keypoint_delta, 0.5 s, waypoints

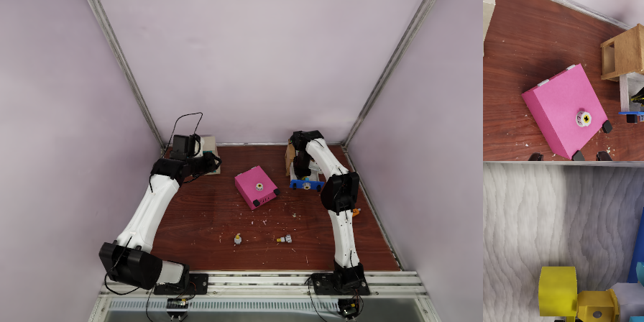R 272 774 545, 7 100 -6, -8 -5 -100, 4. L -114 584 480, 46 65 61, 83 -55 -4, 35. Camera 873, -1 77 64, 100 2 0

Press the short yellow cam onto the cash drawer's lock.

R501490497498500502498501511 L500500500504497500496502501
